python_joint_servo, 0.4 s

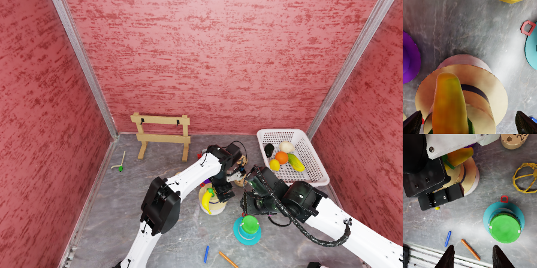R joints 47 73 73 -63 4 43, 214 -95 221, 36 27 -89, 10 -96 -25, 35. L joints -43 128 119 -76 3 22, 321 -12 114, 3 -9 -100, -91 -41 1, 91. Camera -97 72 888, 69 0 -72, 1 -100 2
right.servo_j([0.813, 1.276, 1.275, -1.100, 0.072, 0.747])
right.gripper.move(0.035)
left.servo_j([-0.755, 2.228, 2.073, -1.330, 0.050, 0.381])
left.gripper.move(0.091)

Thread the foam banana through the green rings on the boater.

right.gripper.move(0.036)
left.servo_j([-0.727, 2.132, 1.905, -1.245, 0.026, 0.288])
